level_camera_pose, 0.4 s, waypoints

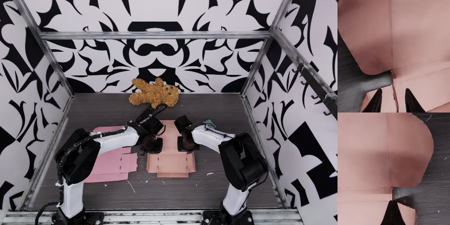R 101 831 442, 1 97 25, 100 -1 -1, 1. L -50 835 434, 27 94 19, 95 -24 -17, 35. Camera 878, 1 78 63, 100 -1 0
R525708361501597525600499499001 L488709358527594519595476483035

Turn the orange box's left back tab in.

R525708360501597525600499499000 L487708359524595521597479485034
